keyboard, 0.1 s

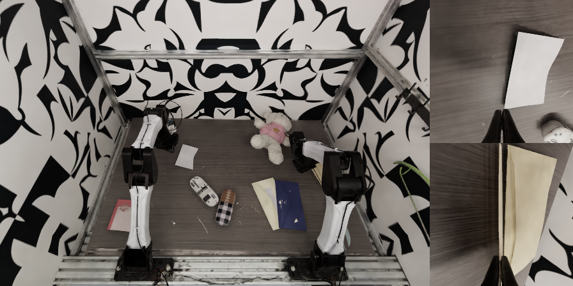R 464 871 545, 60 79 14, 77 -61 16, 1. L -197 836 614, 18 98 1, 98 -17 -10, 0. Camera 904, 1 78 62, 100 -1 0

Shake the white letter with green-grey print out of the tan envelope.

R> x1
